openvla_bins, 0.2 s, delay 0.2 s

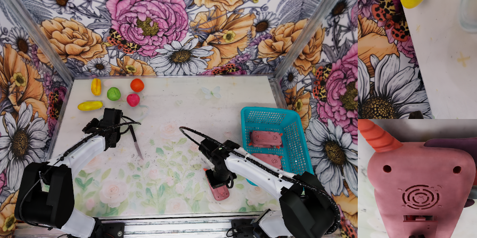R 160 262 771, 5 66 75, 95 -27 17, 3. L -382 42 807, -77 -11 62, 42 64 64, 0. Camera 843, 1 -48 -88

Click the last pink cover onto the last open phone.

128 128 128 128 128 128 9 128 128 128 128 128 128 0
